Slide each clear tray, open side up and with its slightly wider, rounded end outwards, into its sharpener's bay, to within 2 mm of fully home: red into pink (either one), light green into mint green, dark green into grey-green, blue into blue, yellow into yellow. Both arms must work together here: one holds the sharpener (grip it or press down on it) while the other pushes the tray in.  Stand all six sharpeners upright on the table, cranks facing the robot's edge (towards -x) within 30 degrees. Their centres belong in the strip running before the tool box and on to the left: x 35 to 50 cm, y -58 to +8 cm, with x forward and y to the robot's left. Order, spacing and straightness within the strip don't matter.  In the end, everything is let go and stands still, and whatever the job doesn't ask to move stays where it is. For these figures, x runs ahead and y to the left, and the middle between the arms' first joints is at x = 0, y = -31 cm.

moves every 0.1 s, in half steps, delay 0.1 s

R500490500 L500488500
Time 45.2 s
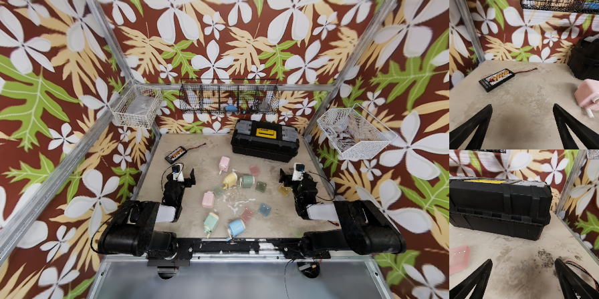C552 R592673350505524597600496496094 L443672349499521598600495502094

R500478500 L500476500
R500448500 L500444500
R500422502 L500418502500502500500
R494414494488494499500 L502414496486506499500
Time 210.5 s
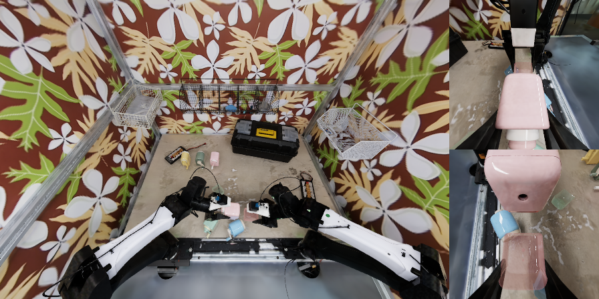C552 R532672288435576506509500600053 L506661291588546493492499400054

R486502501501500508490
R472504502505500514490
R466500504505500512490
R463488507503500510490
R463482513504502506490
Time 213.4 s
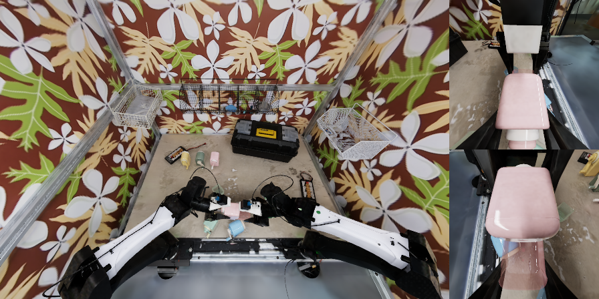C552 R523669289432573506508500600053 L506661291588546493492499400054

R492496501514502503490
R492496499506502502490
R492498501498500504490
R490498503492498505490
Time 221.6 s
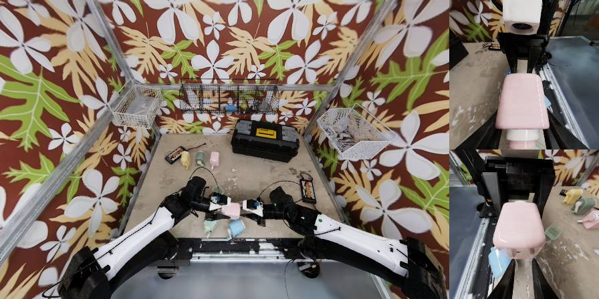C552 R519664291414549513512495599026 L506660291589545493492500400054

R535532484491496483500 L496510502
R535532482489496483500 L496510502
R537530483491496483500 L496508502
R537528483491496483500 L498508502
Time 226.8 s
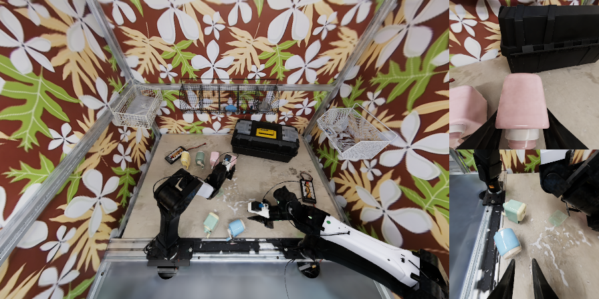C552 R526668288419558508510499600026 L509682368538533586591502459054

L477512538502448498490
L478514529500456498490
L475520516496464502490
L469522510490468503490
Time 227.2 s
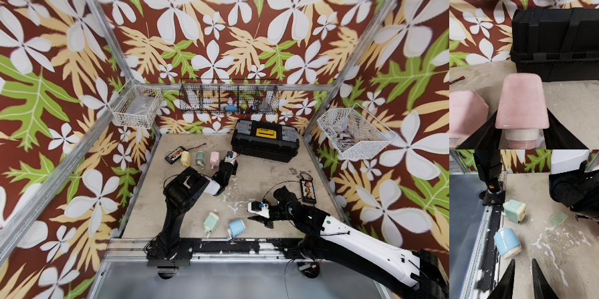C552 R526668288419558508510499600026 L510681374523530593597501476054

L475528510486476503490
L481534507482482505490
L482542503480488505490
L480546501479490507490
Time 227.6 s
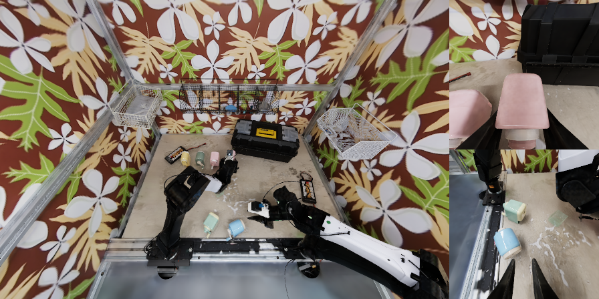C552 R526668288419558508510499600026 L509682376515535592599500484054

L482546501481492507490
L486544501484492505490
L486536499488494503490
L486532501490494503490
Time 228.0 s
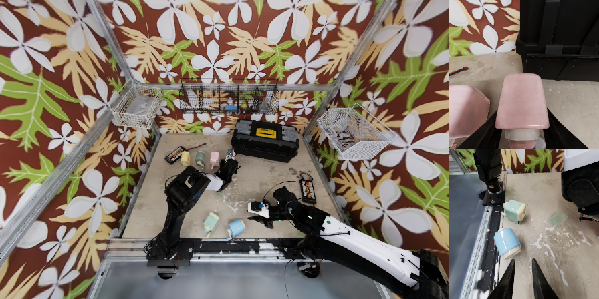C552 R526668288419558508510499600026 L509685376514541590599500484054

L486528501492494503490
L484524503494494502490
L484522501496494502490
L482518501496494502490
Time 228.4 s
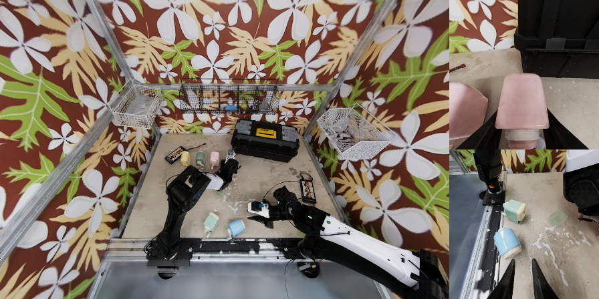C552 R526668288419558508510499600026 L509687376514543589599501484054

L484518501496494502490
L484518501496494502490
L484516501498492502490
L486514501498494502490
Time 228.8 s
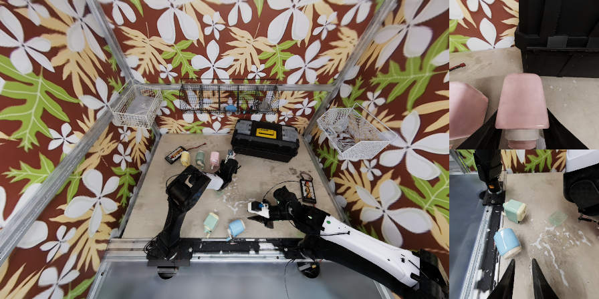C552 R526668288419558508510499600026 L509688376514544589599501484054

L488510499
L490508499
L490508499
L492508499
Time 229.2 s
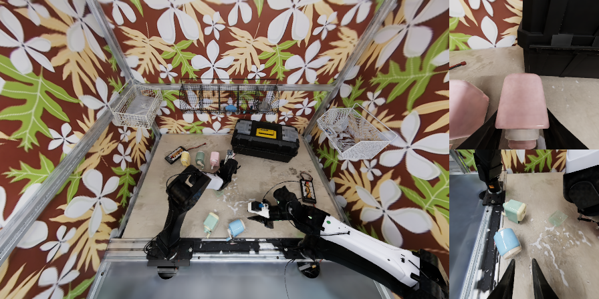C552 R526668288419558508510499600026 L508688377513544589599500486054

L494508500
L494508498
L496508498
L496508498
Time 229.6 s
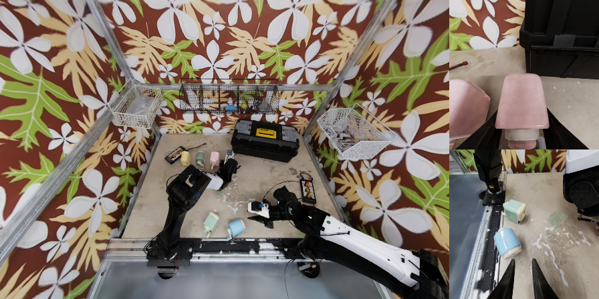C552 R526668288419558508510499600026 L507688377512544589599500487054

L496508496
L498508496
L498506496
L498506496
L498506496
L498506496
L498506496
L498506496498500502518
L498506496498500502518
L498506498498500502517
hold
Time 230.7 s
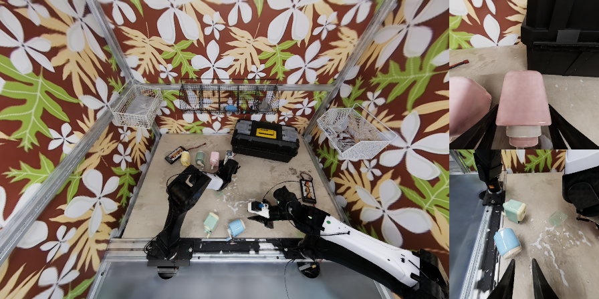C552 R526668288419558508510499600026 L506690376510546588599502487071

L506490504
L506488504
L506488504
L506488504
L506476504
L506466504
L506434498
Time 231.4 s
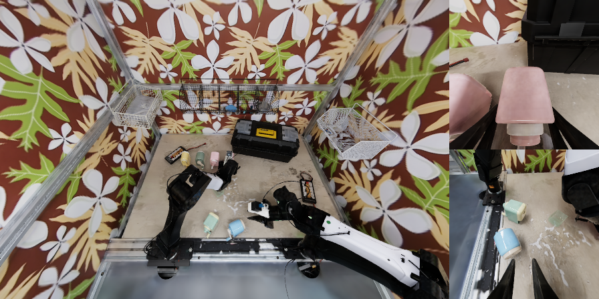C552 R526668288419558508510499600026 L506691376510546588599502487071

L506402494
L506382474500504494500
L507382456498506494500
L501418430492508497510
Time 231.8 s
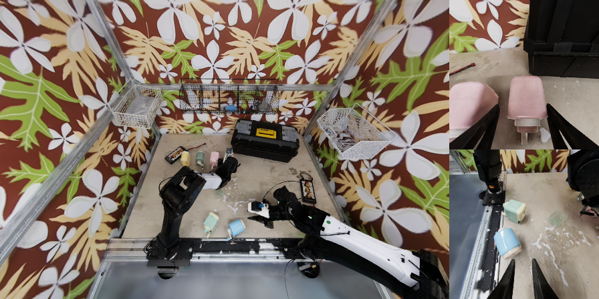C552 R526668288419558508510499600026 L505678374510546588599502487071

L500462408482512501510
L500498420482510503506
L496504419478512502500
L494496415478514500500
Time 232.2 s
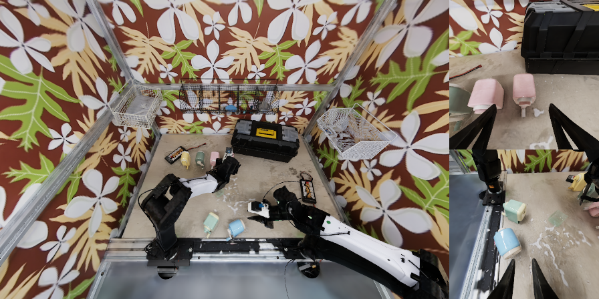C552 R526668288419558508510499600026 L505673365513550585598503483081

L495490421480512499500
L496482418480514499500
L492488411478514498500
L488498411478514502500
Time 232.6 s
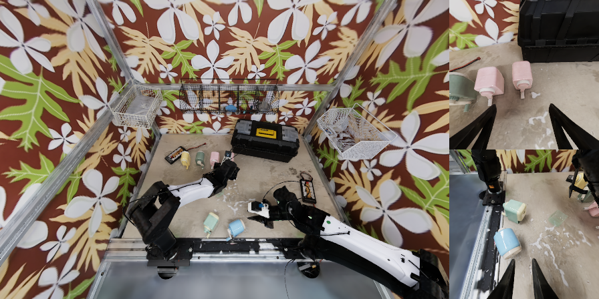C552 R526668288419558508510499600026 L503671353517559579597503476081

L487496407478514502500
L485496405478514502500
L479498400476512502500
L475498398476512502500
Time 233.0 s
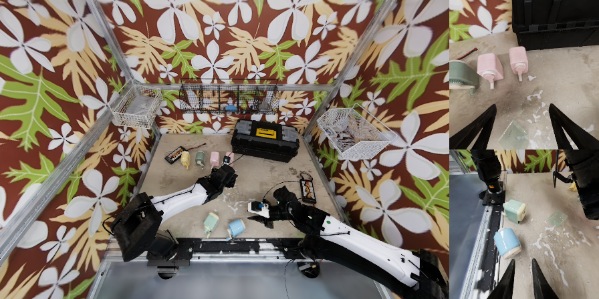C552 R526668288419558508510499600026 L501670342521565573595503470081

L473500396476512504500
L469504394475512506500
L476506418480508505500
L472508418480508505500
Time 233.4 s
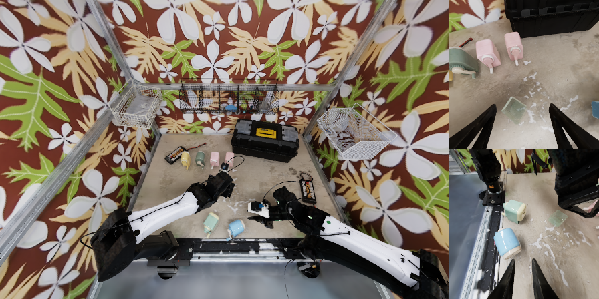C552 R526668288419558508510499600026 L497667327525572565593502463081

L468508414479508507500
L463506397477510506500
L470504420482506505500
L466506419481506507500
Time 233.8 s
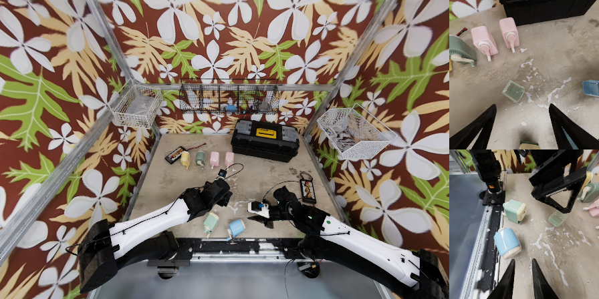C552 R526668288419558508510499600026 L494666316526576559591501458081

L462512415481506509500
L457510401479508509500
L461506423483504507500
L457512423483502507500
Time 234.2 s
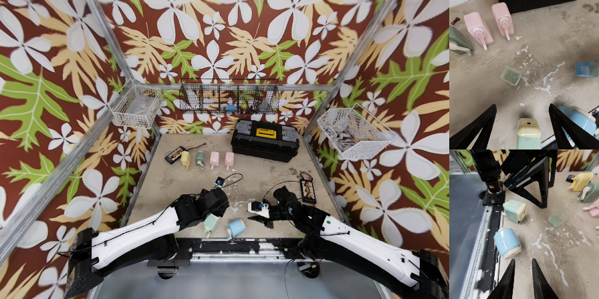C552 R526668288419558508510499600026 L491666306527580554589501454081

L454520419485500509500
L450522406485502509500
L455516431489498507500
L450520440491494507500
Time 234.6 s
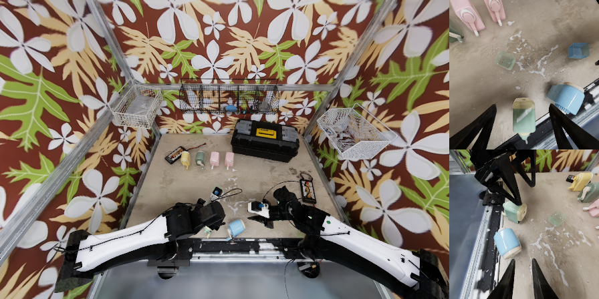C552 R526668288419558508510499600026 L488667293529583547586499448081

L452524446493492508500
L452526444493494508500
L455522455495492508500
L458518465498490506500
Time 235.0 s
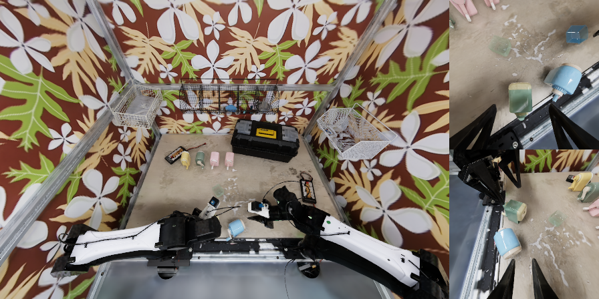C552 R526668288419558508510499600026 L484670284529586543584499446081

L463514477500490506500
L465512486500490504500
L469510490500490504500
L471510488502492504500
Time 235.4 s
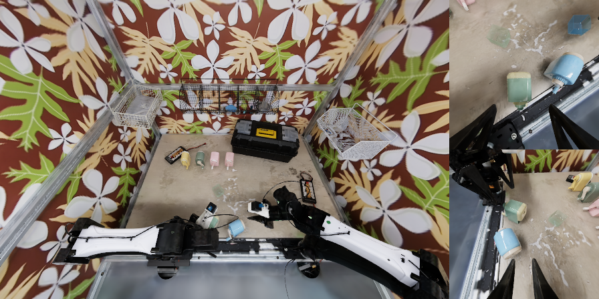C552 R526668288419558508510499600026 L482671279527587542585499447081

L473510486502494506500
L473510488502494506500
L471510490502492504500
L472508494502494504500
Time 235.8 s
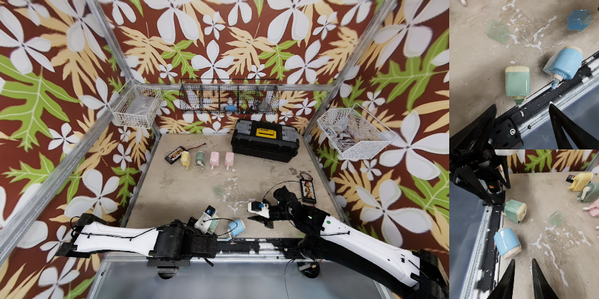C552 R526668288419558508510499600026 L481672276527587541585498447081

L474506500502494504500
L478504504504494504500
L480504505504494504500
L480504505504496504500
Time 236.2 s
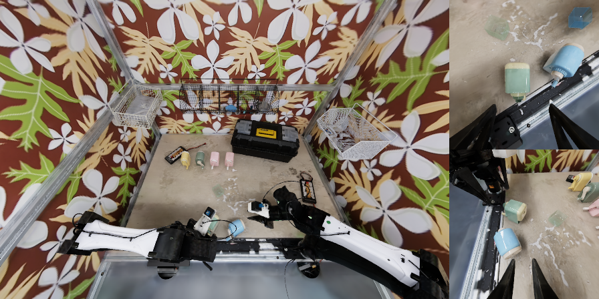C552 R526668288419558508510499600026 L480673275527587541586498448081

L481502507504496504500
L484502505504498504500
L490500503
L494500502
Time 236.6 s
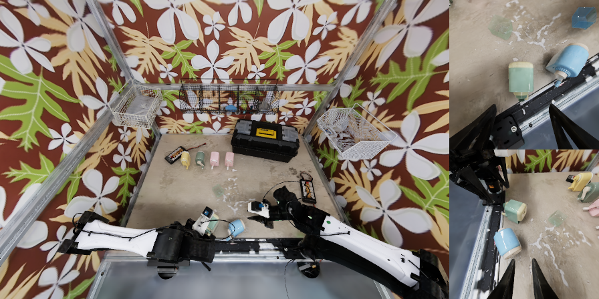C552 R526668288419558508510499600026 L478673275526587542586499449081

hold
hold
hold
hold
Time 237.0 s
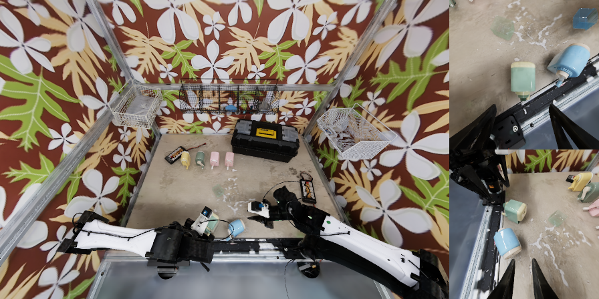C552 R526668288419558508510499600026 L478672276526587543586499450081

L502508502
L504516506
L509534515
L517546521
L519534515
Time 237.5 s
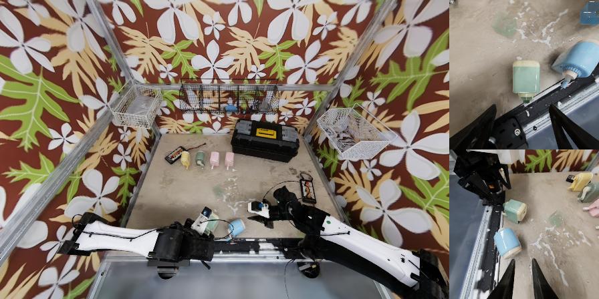C552 R526668288419558508510499600026 L476677277523587544587502451081

L527530512496506494500
L533526508497506492500
L529532510496506494500
L526526506496506496500
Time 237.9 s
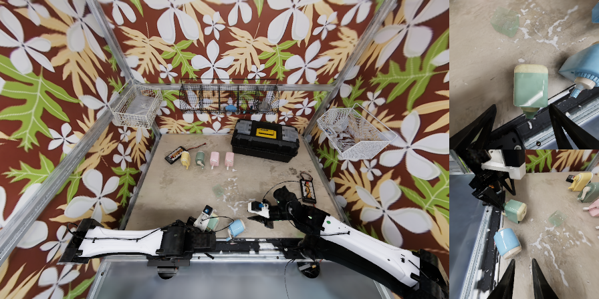C552 R526668288419558508510499600026 L477682280522586545588503452081

L528518504494506494500
L526514502494506494500
L524516502494506494500
L522516502496506494500
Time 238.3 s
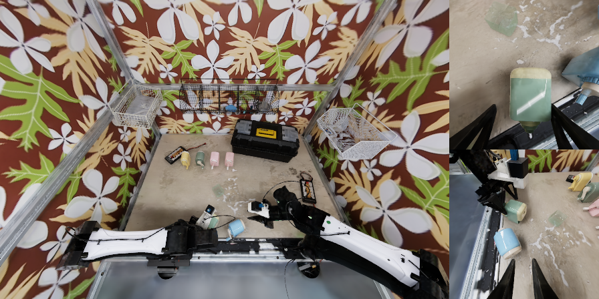C552 R526668288419558508510499600026 L479686282522587545588503452081

L520512501496506496500
L520510501496506496500
L518510503496504496500
L516508501496504496500
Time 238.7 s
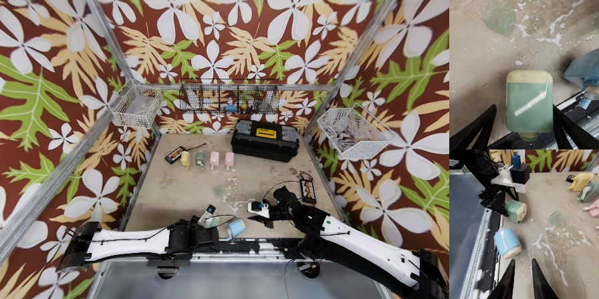C552 R526668288419558508510499600026 L480688283523586545587502451081

L514506499496504496500
L514502497494504496500
L512502495494504496500
L512500495494504496500
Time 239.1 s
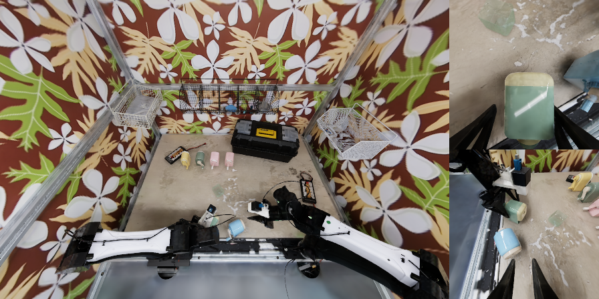C552 R526668288419558508510499600026 L480689283523586545587502451081

L512500495496504496500
L510500497
L506500498
hold
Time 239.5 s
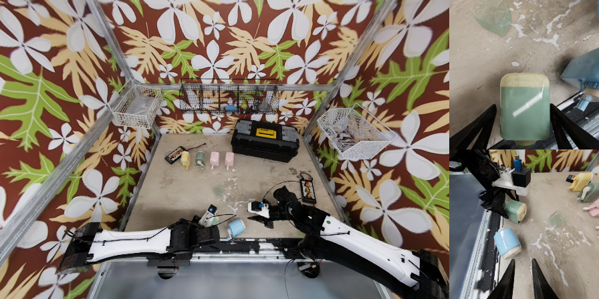C552 R526668288419558508510499600026 L481689283525587543587500450081

hold
hold
hold
L498500500500500500460
